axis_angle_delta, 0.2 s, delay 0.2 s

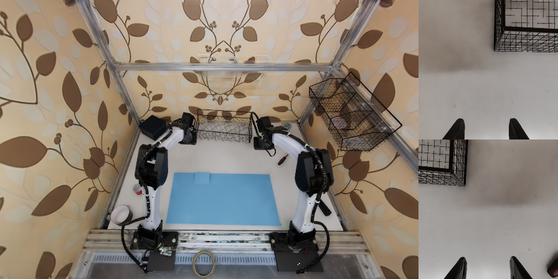R 459 -223 96, 41 -8 -91, -4 -100 7, 39. L 498 180 94, 45 -6 -89, -8 -100 3, 40. Camera -134 60 880, 63 1 -77, 1 -100 0

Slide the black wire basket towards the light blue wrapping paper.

right position: 6.5 1.6 2.5; rotation: 0.18 -0.97 -0.17 11.6; gripper: 3.9
left position: 6.3 -1.0 3.0; rotation: 0.00 -1.00 -0.01 11.6; gripper: 4.0
